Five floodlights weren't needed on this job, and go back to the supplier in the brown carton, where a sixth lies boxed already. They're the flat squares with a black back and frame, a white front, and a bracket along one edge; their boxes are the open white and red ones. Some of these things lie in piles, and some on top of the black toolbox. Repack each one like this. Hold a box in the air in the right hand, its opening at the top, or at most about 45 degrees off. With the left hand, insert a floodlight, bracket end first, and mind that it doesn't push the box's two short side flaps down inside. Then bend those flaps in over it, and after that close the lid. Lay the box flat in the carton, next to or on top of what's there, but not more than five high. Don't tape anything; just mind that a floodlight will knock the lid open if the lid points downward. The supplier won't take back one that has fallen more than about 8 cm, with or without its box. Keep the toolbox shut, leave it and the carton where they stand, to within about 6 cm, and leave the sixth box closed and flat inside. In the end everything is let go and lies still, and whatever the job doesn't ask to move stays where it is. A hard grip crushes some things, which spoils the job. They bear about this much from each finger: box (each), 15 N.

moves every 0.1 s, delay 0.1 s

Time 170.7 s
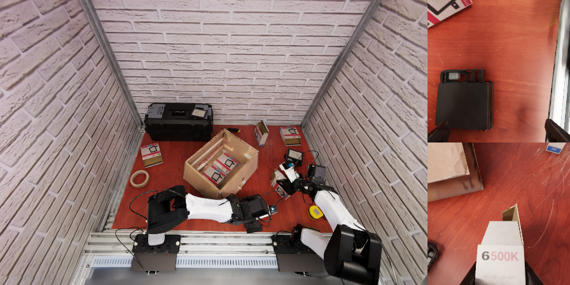C552 R588701354461571560583499556038 L552708314552582524516518403092

R498507494
R498507493
R497507493
R497507493
R497505494
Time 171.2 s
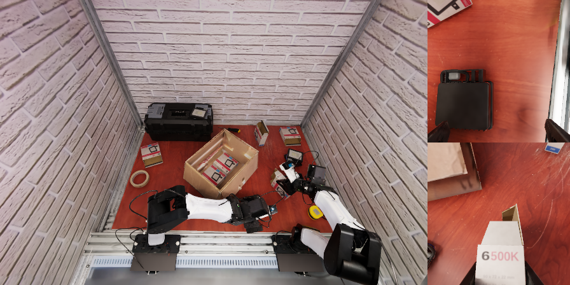C552 R588702353462571559583499555038 L552708314552582524516518403092

R498502496
R498500497
R497500498
R497499498
R497499499
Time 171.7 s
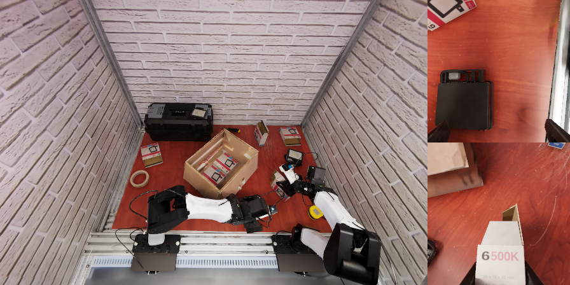C552 R588703353461571559583499556038 L552708314552582524516518403092

R498499499
hold
R499500499499500501538
R499500499499500500538
R500501499499500500521
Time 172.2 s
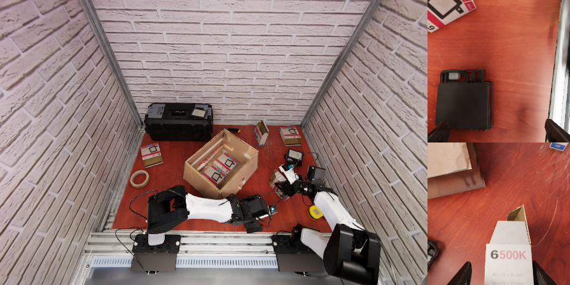C552 R587703352460570559583500556075 L552708314552582524516518403092

hold
hold
hold
R505503494494500496500
R509506489489500492500
R510506490490501492500
